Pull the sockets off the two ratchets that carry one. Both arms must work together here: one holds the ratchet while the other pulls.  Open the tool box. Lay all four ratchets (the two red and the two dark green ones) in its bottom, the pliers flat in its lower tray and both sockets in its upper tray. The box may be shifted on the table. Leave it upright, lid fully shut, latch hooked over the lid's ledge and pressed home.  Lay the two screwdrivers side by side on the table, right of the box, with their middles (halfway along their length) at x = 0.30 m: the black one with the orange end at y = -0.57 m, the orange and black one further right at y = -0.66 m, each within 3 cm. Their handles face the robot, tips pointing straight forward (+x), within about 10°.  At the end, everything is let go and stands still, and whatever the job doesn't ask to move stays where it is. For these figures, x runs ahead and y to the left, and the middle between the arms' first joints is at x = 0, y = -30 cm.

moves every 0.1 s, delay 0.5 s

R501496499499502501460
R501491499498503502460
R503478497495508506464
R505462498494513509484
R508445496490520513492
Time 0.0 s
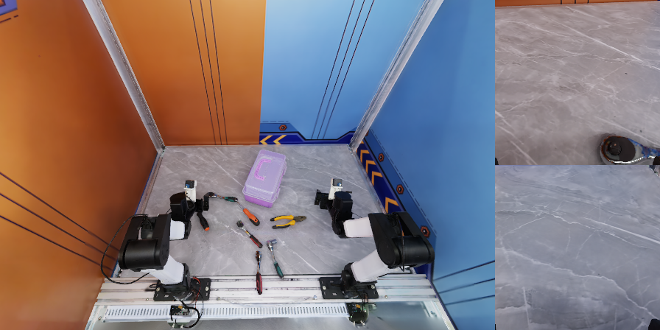C549 R595703383513541590599497487094 L442703382516540590599497484093

R511442489484526516500
R509450478477531520500
R506460467471535522500
R489484455467537524500
R474503448465539524500
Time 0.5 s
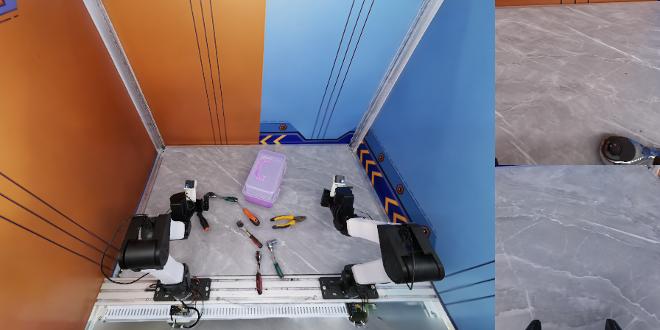C549 R595692384517545588598503480040 L442703382516540590599497484093

R457527440463540524500
R450535436463542522500
R447532435466544521500
R445525438469545520500
R450519443473542518500
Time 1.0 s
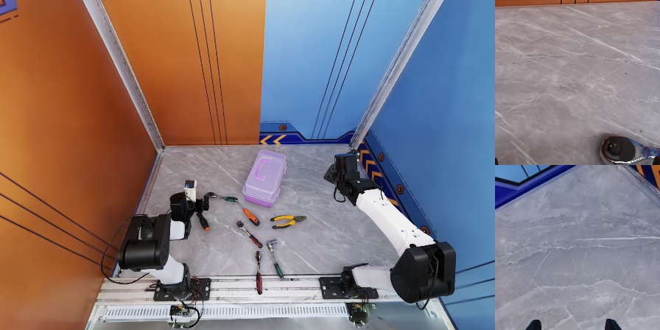C549 R588667382526568569582522447040 L442703382516540590599497484093

R455515449476538516500
R469510457480530512500
R478506465483524508500
R491502475488516503500
R499500482491510500500
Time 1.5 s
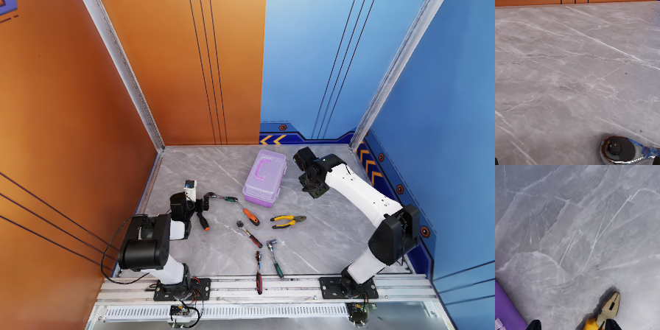C549 R561678367521594526547514413040 L442703382516540590599497484093

R504499485493506498500
R506499487494504497500
R506499489495502497500
R507499489495502496500
R506499490495501496500
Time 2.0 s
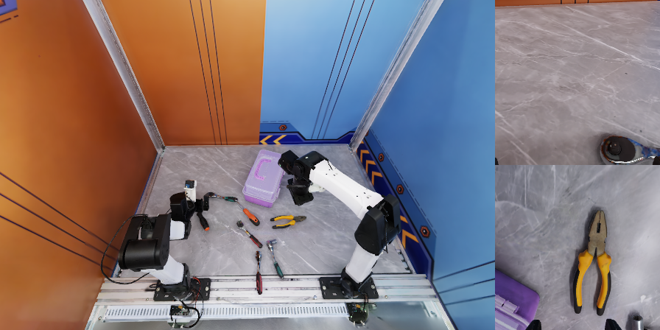C549 R550681358511599508521506402040 L442703382516540590599497484093

R505499493496500497500
R503500495498500498500
R502500497
hold
hold
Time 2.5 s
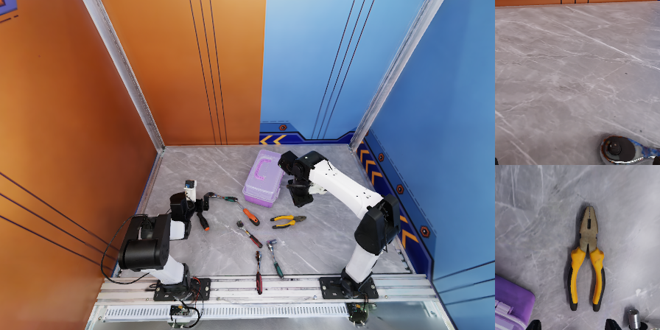C549 R551681356512599505518503402040 L442703382516540590599497484093

hold
hold
R505519501
R509537502
R512556504501501500500
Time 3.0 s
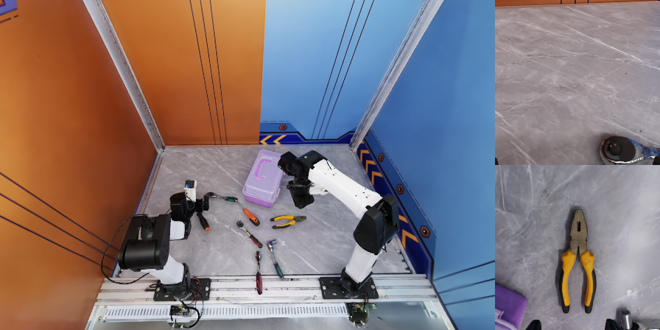C549 R551681355514599503518500402040 L442703382516540590599497484093

R512560511504502502500
R507553516507501504500
R503546518508500504500
R497538518507499504500
R497536516506498503500
R498532513504498502500
R500528509503499501500
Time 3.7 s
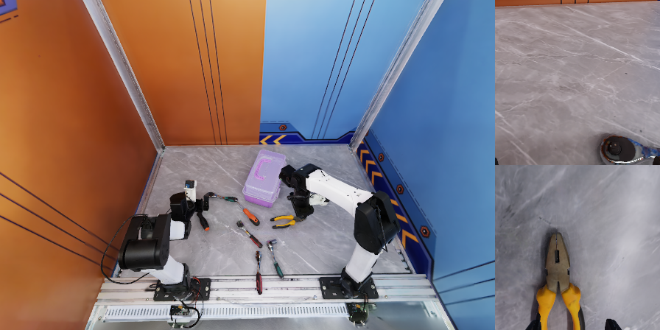C549 R557701352518598496515493401040 L442703382516540590599497484093

R500518509503499501500
R501511507
R501506506
R503505504
R504505502
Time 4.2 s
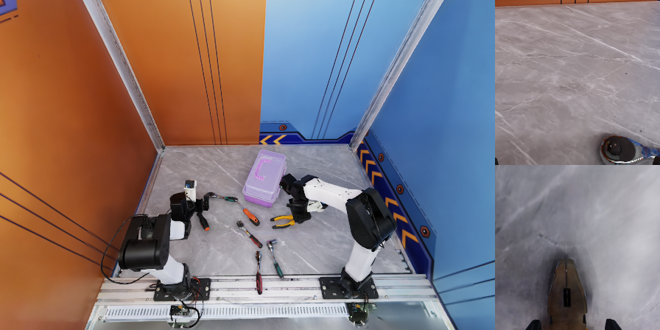C549 R556714354515599500516498401040 L442703382516540590599497484093

R504505502
R503504501
R502503501
R502502501
R501501500
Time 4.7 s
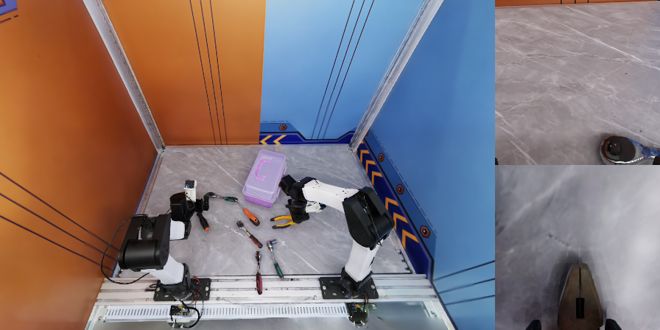C549 R555716356514599502516500401040 L442703382516540590599497484093

hold
hold
hold
R500500499500500500460
R500500499500500500460
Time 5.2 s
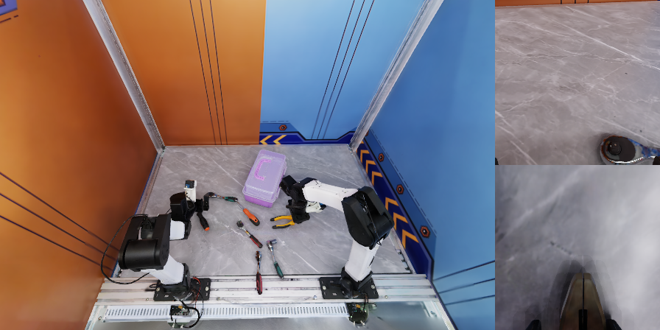C549 R556717356514599503516500401040 L442703382516540590599497484093

R500500500500500500474
R500500500500500500474
R500500500500500500474
hold
hold
R499487500
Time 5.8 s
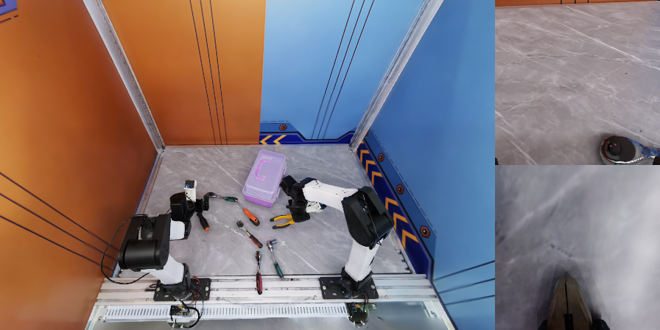C549 R556717356514599503517500401027 L442703382516540590599497484093

R499475499
R496456493500491500490
R491439489502482501490
R474434483503470502490
R458439477502463502490
R442460475500460501490
R435478476499461500490
R432488478499463500490
R429494481499464500490
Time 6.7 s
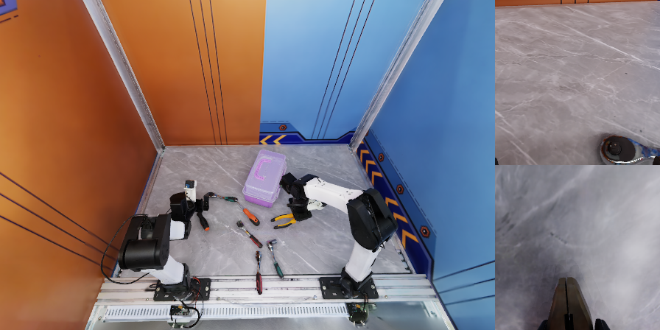C549 R555706354515599504529500404027 L442703382516540590599497484093

R428493482500464501490
R426490483500464502490
R427489483500464502490
R427490482500464501490
R435492482500466501490
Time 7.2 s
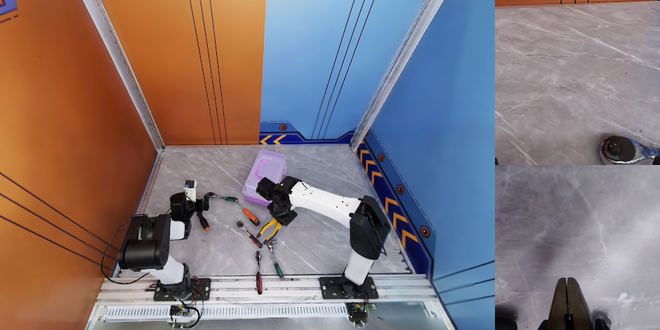C549 R529699344512599511572499431027 L442703382516540590599497484093

R442493483500468501490
R454500487499476500490
R461506490499482500490
R469515494499489501490
R474521495499494501490
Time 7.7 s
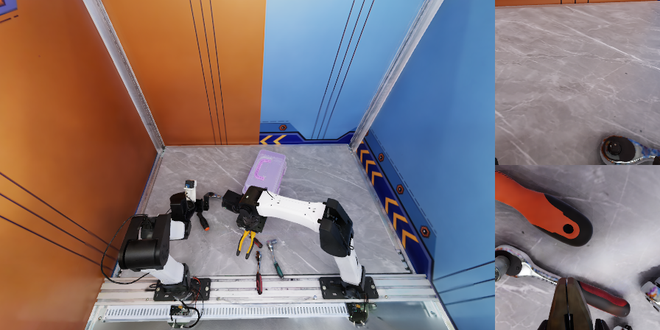C549 R498699337505599515595500470027 L442703382516540590599497484093

R478519497499497502490
R477515499500498505490
R480510499501498506490
R483507499501499507490
R487509498500499505490
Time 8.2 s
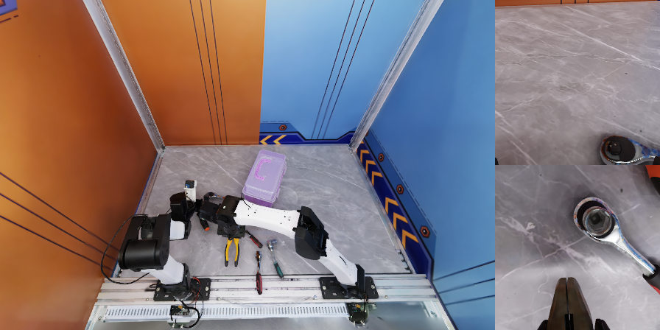C549 R485707334505599515600496491027 L442703382516540590599497484093

R491513497500499504490
R491507497500499504490
R491502497500499504490
R492499497500499504490
R492499497499499503490
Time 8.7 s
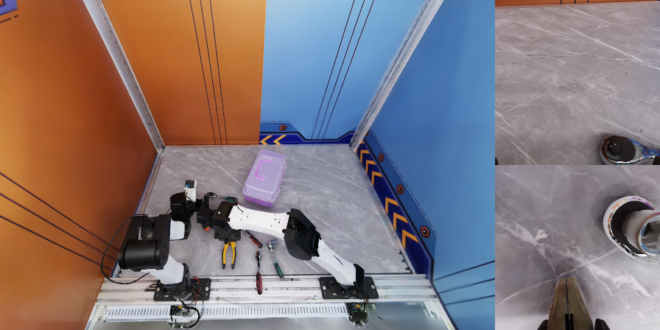C549 R482715334504599515600497492027 L442703382516540590599497484093

R492499497499499503490
R492499497500499503490
R492499497500499503490
R493499497499499503490
R493499497
R498499498
R502499500
R503499501
R503499501
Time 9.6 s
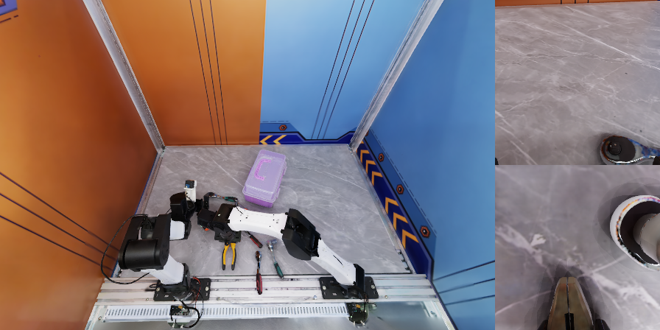C549 R480717334502599516600499493027 L442703382516540590599497484093

R503499500
R502499499
R502499499
hold
R500498501
R500498501
R499498501
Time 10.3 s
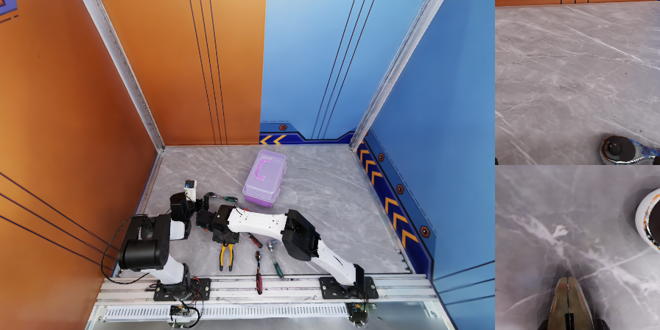C549 R479717333501599515600500493027 L442703382516540590599497484093

R499498501
R499498501
R499498501
R499498501
R499498501
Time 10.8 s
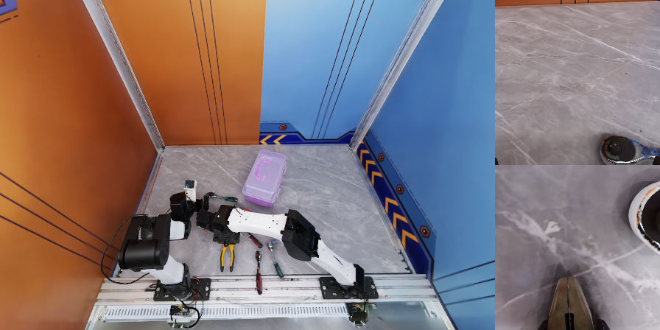C549 R479717333502599514600499494027 L442703382516540590599497484093

R499498501501500501516
R499498501501500501516
R499499501501500501514
R499499501
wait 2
R501485500
R502472499500500499500
R506458501499496497500
R510450504499491496500
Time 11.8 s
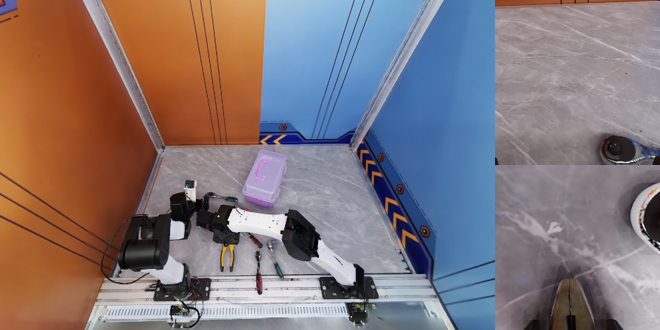C549 R479717333501599514600500494042 L442703382516540590599497484093

R521454506499484493500
R531460509499479491500
R536458519503473492500
R534447529507467496500
R529445543511464497500
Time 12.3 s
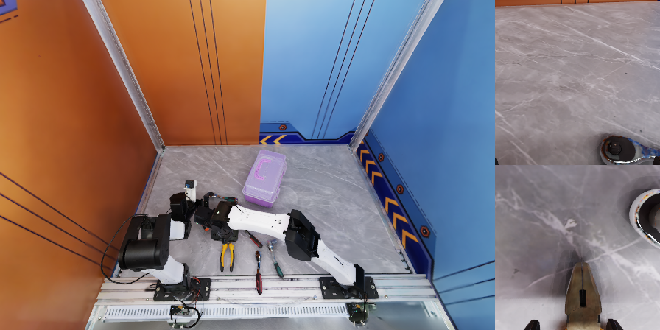C549 R477706334497599516600503497042 L442703382516540590599497484093

R527453552513463496500
R521470547511468493500
R516480538509473491500
R509486523506480492500
R506497514503486492500
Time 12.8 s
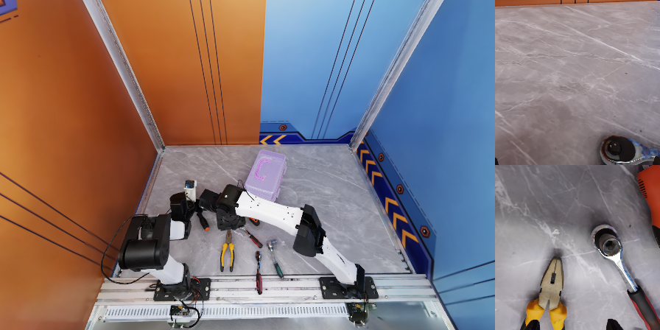C549 R486690342497598519596498527042 L442703382516540590599497484093

R506510507500491491500
R505514504499494492500
R504511504499497494500
R503508505500499496500
R502507505
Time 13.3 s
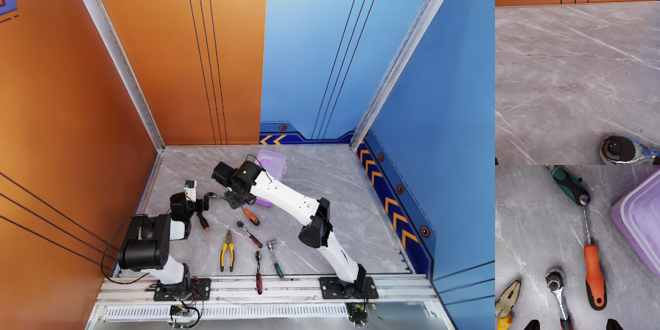C549 R491677357493595530584490553042 L442703382516540590599497484093

R502509504
R502509504
R501509504
R501508503
R500505502
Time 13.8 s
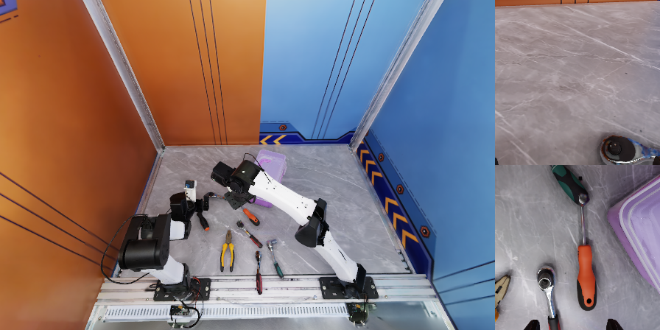C549 R492678357496596529581486558042 L442703382516540590599497484093

hold
hold
hold
hold
hold
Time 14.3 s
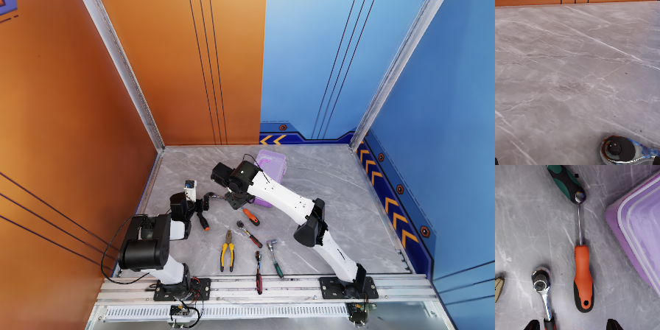C549 R493681358499596529580484557042 L442703382516540590599497484093

R504517503497499497500
R508534506494499493500
R512554509491498488500
R513564511489498486500
R510560507489498487500
R508550503490498489500
R503532499494498495500
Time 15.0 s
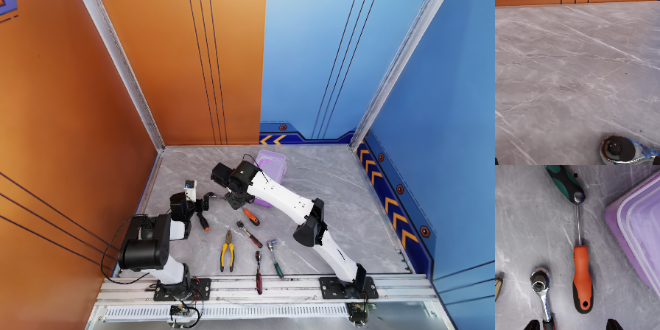C549 R494683359501596527580483558042 L442703382516540590599496484093

R501520497497498499500
R501519497
R499519498
R495511500501499505500
R493505501502499506500
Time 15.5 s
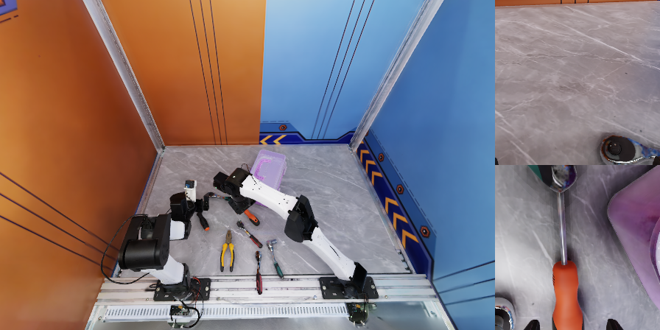C549 R498706364518597517576476560042 L442703382516540590599496484093

R500500500500500500500
R500500500500500500500
hold
R502501498
R504502497
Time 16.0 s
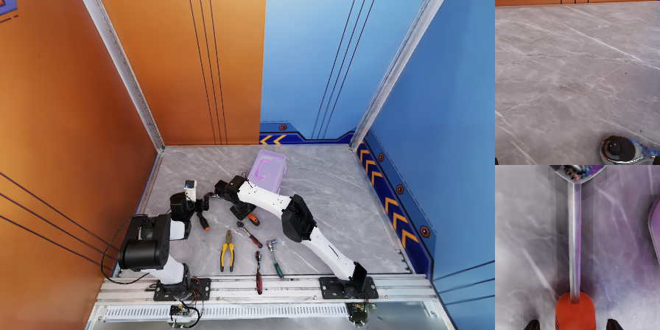C549 R499716363521597515575474562042 L442703382516540590599496484093

R504503497
R504503497498500498460
R504503497498500498460
R503502497498500498481
R503502497499500498481
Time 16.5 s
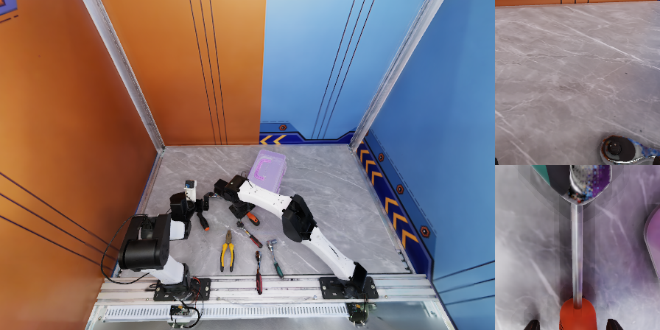C549 R498715364519597516575475561042 L442703382516540590599496484093

R503502497499500499481
R503503497
R503504498
R504503495
R506502493
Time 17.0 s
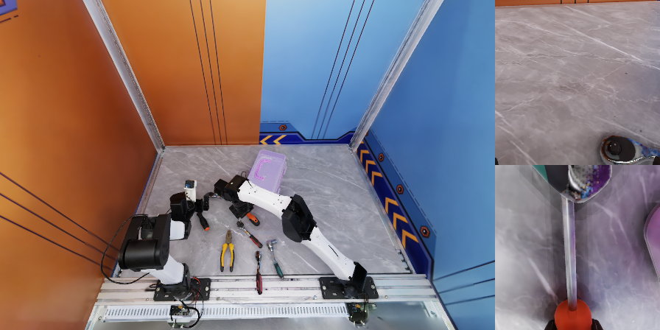C549 R498715363520597516575475561020 L442703382516540590599496484093

R508501490
R509500488
R510500485
R510500482
R511499479
R512499478
